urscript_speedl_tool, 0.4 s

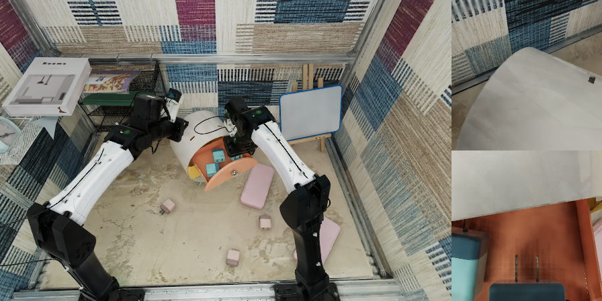R 33 671 536, -19 94 30, 93 7 37, 41. L -144 569 577, 40 52 76, 89 0 -46, 21. Camera 889, 0 78 63, 100 0 0

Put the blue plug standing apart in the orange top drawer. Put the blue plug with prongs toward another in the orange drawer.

speedl(in_tool([0.000, -0.001, 0.001, 0.03, -0.01, -0.01]), a=5) # right
rq_move(95) # right
speedl(in_tool([0.001, 0.001, 0.000, -0.01, 0.00, -0.01]), a=5) # left
rq_move(197) # left
